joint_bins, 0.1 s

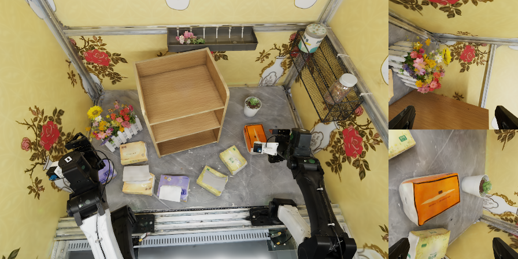R joints -7 51 40 -34 -13 -92, 282 -308 187, 72 12 -68, 69 -6 72, 88. L joints 22 34 53 -39 0 -90, 225 400 333, 86 37 -36, 33 14 93, 89. Camera -107 47 977, 51 -3 -86, -5 -100 0

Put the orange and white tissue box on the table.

128 128 128 128 128 128 255 128 128 128 128 128 128 255
